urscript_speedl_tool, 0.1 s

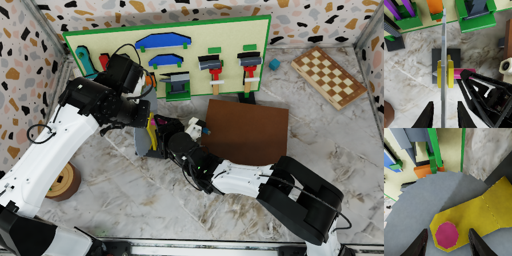R -141 718 364, -59 25 77, -9 93 -37, 53. L -181 642 353, 8 93 36, 98 -1 -17, 29. Camera 860, -5 90 44, 100 6 0

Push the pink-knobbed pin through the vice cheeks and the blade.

speedl(in_tool([-0.005, -0.009, -0.026, 0.05, 0.02, 0.00]), a=5) # right
rq_move(85) # right
speedl(in_tool([-0.001, 0.000, -0.074, 0.00, 0.00, 0.00]), a=5) # left
rq_move(144) # left
